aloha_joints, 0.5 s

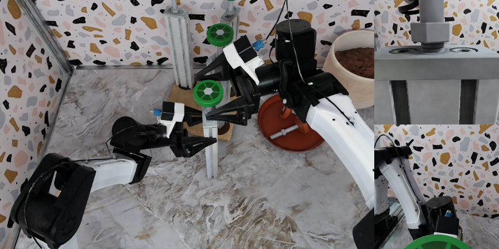R joints 21 109 102 -13 -85 -18, 351 9 379, -27 96 -4, 96 27 -2, 90. L joints -22 112 53 79 63 -18, 352 6 247, 7 -98 16, -100 -7 0, 61. Camera 0 -10 853, 51 10 -85, 6 -100 -8
[-0.389, 1.953, 0.923, 1.381, 1.104, -0.313, 0.65, 0.366, 1.906, 1.781, -0.224, -1.477, -0.307, 0.96]

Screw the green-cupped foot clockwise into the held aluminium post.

[-0.389, 1.953, 0.923, 1.381, 1.104, -0.313, 0.22, 0.366, 1.906, 1.789, -0.232, -1.477, -0.314, 0.93]
